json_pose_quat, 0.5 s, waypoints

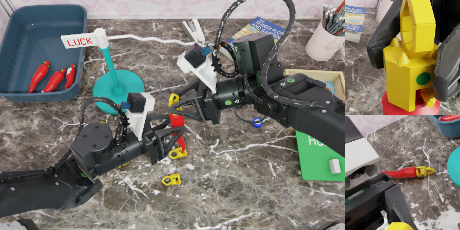R 284 -1 211, 0 92 -39, 91 -16 -38, 27. L 260 2 159, 52 -85 -11, -75 -51 41, 48. Camera -2 3 716, 46 1 -89, 1 -100 0
{"right": {"position": [0.284, -0.001, 0.211], "rotation": [0.465, -0.699, -0.452, -0.301], "gripper": 0.027}, "left": {"position": [0.260, 0.002, 0.159], "rotation": [0.443, 0.713, -0.218, 0.498], "gripper": 0.048}}

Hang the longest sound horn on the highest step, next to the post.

{"right": {"gripper": 0.000}, "left": {"position": [0.265, -0.002, 0.172], "rotation": [0.447, 0.697, -0.216, 0.517]}}
